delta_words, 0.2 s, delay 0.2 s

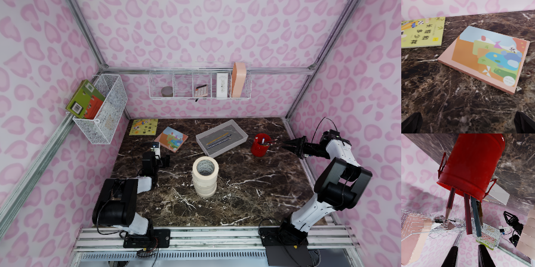R 427 702 490, -72 45 53, -37 39 -84, 20. L -236 805 501, 0 46 89, 100 6 -3, 92. Camera 879, 0 78 63, 100 1 0

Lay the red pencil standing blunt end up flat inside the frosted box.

R left 5 up 4 away 2 tipaway 5 ccw 2 tipleft 2 open 1 L right 0
